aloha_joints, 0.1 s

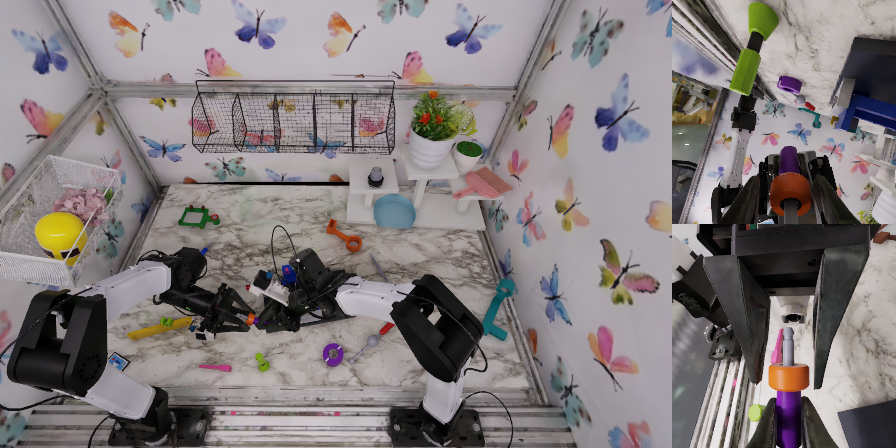R joints 47 103 59 -2 -48 -11, 197 90 127, -23 85 -48, 92 2 -40, 15. L joints -8 90 50 -58 63 -100, 199 129 136, -20 -87 -45, 95 -6 -30, 41. Camera -125 -75 881, 63 -1 -77, 0 -100 1
[-0.138, 1.579, 0.873, -1.016, 1.098, -1.747, 0.43, 0.821, 1.804, 1.033, -0.043, -0.838, -0.197, 0.16]

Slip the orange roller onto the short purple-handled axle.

[-0.137, 1.586, 0.877, -1.009, 1.120, -1.746, 0.43, 0.821, 1.804, 1.033, -0.043, -0.838, -0.197, 0.00]
